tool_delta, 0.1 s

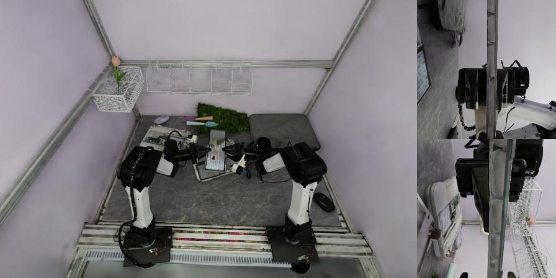R 78 708 491, -99 1 13, -1 -100 2, 26. L -4 704 493, 97 1 22, 0 -100 2, 4. Camera 858, 0 78 63, 100 0 0

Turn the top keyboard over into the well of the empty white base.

R501498473501491500501 L498502497500499503496
